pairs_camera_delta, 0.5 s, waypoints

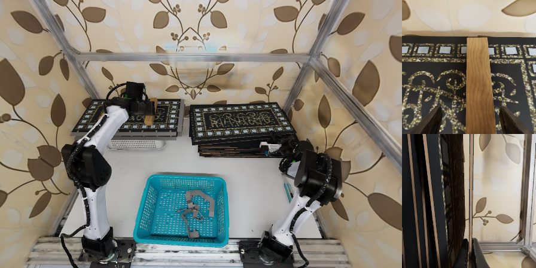R 364 -4 844, -34 -71 62, 1 -66 -75, 4. L -278 -126 847, -2 -9 100, 100 -1 1, 64. Camera 798, -1 -64 -77

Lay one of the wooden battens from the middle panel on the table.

R: position x=-13 y=+10 z=+7 rotation rx=-3.8 ry=+0.6 rz=-0.3 grip=+15 | L: position x=+7 y=+27 z=+31 rotation rx=-0.2 ry=-0.2 rz=-0.6 grip=-3
